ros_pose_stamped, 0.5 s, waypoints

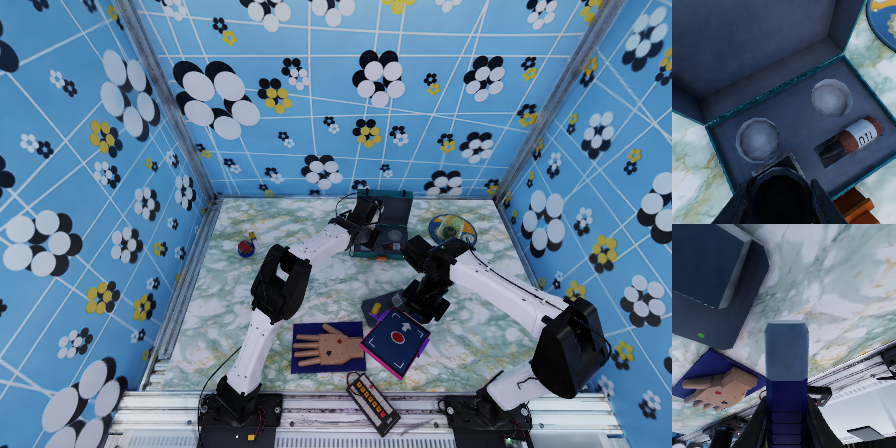R 191 -135 124, -19 15 -97, -66 -75 1, 25. L 495 -39 84, 54 -35 -76, -54 -84 -1, 42. Camera -119 67 883, 64 0 -77, 1 -100 0
right_pose: {position: {x: 0.1910, y: -0.1350, z: 0.1245}, orientation: {x: -0.928, y: 0.350, z: 0.117, w: 0.039}}
right_gripper: {position: 0.0249}
left_pose: {position: {x: 0.4955, y: -0.0386, z: 0.0839}, orientation: {x: 0.900, y: -0.267, z: 0.330, w: 0.094}}
left_gripper: {position: 0.0417}

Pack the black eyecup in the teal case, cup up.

right_pose: {position: {x: 0.1911, y: -0.1348, z: 0.1247}, orientation: {x: -0.929, y: 0.350, z: 0.117, w: 0.039}}
right_gripper: {position: 0.0000}
left_pose: {position: {x: 0.4959, y: -0.0380, z: 0.0717}, orientation: {x: 0.899, y: -0.273, z: 0.329, w: 0.098}}
left_gripper: {position: 0.0351}
